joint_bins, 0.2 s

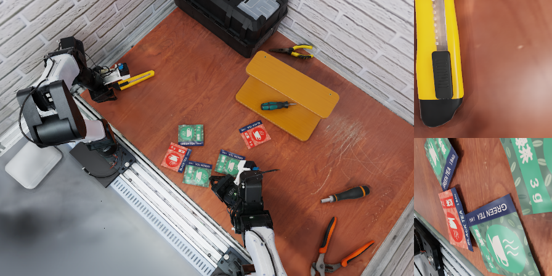R joints 45 74 22 4 -32 60, 146 -36 62, 3 78 -63, -4 -63 -78, 0. L joints 57 72 37 -52 17 82, 145 437 48, 26 -11 -96, -42 -91 -1, 48. Camera 32 -116 957, 22 20 -96, 66 -75 0

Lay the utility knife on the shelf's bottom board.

128 128 128 128 128 128 0 128 128 128 129 128 129 140
